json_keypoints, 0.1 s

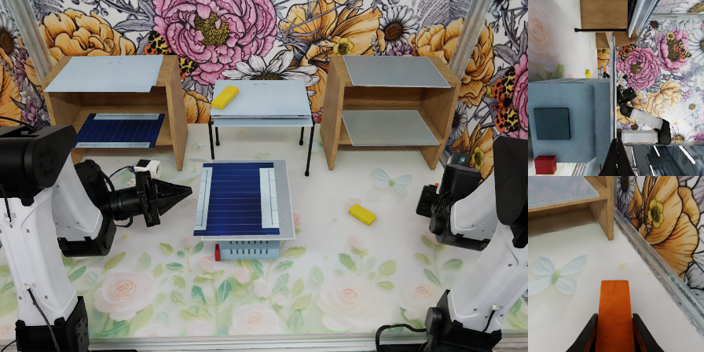R 353 -429 66, 80 -37 -48, -42 -91 1, 28. L 305 149 137, 28 -96 0, -1 0 100, 0. Camera -246 11 664, 75 -3 -66, -3 -100 2
{"right": {"points": [257.5, -384.6, 123.7, 363.3, -407.4, 66.3, 342.8, -451.3, 66.6]}, "left": {"points": [271.9, 263.9, 136.7, 305.2, 148.7, 146.6, 305.3, 148.7, 126.6]}}

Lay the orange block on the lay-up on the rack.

{"right": {"points": [265.8, -363.8, 142.5, 367.3, -392.4, 82.7, 352.3, -424.4, 83.0]}, "left": {"points": [272.0, 264.1, 136.7, 305.7, 148.9, 146.5, 305.7, 149.0, 126.5]}}
